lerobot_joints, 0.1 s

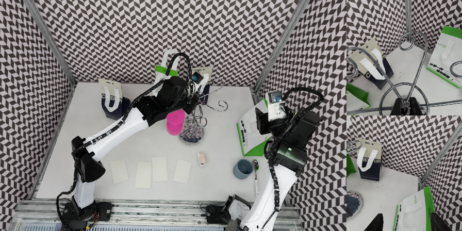R joints -31 56 76 -43 -31 -29, 292 -374 396, 94 4 -35, 14 -95 27, 52. L joints -51 114 121 -31 -5 2, 381 -139 353, 63 -66 -42, -74 -67 -5, 12. Camera -130 -38 970, 55 -1 -83, 2 -100 3
{"right_j1.pos": -30.8, "right_j2.pos": 56.1, "right_j3.pos": 75.8, "right_j4.pos": -42.7, "right_j5.pos": -30.7, "right_j6.pos": -29.2, "right_grip.pos": 55, "left_j1.pos": -51.4, "left_j2.pos": 114.0, "left_j3.pos": 120.8, "left_j4.pos": -31.0, "left_j5.pos": -4.5, "left_j6.pos": 1.8, "left_grip.pos": 13}

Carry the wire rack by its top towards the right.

{"right_j1.pos": -30.8, "right_j2.pos": 56.1, "right_j3.pos": 75.8, "right_j4.pos": -42.7, "right_j5.pos": -30.7, "right_j6.pos": -29.2, "right_grip.pos": 56, "left_j1.pos": -51.2, "left_j2.pos": 114.5, "left_j3.pos": 121.1, "left_j4.pos": -32.7, "left_j5.pos": -4.2, "left_j6.pos": 1.5, "left_grip.pos": 0}
